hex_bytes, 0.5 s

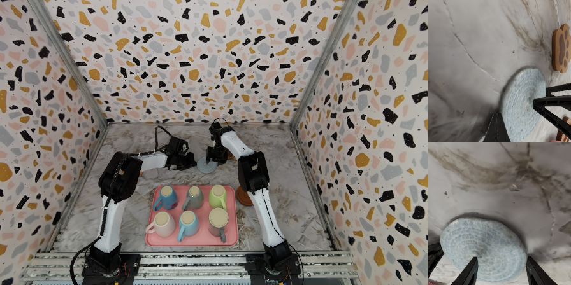R 15 866 597, -24 97 1, 97 24 -3, 55. L -81 873 592, 59 74 32, 79 -62 -2, 0. Camera 886, 2 76 65, 100 -2 0

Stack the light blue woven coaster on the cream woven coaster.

80D7F97FD8008007FF64C800800800800800800FFF
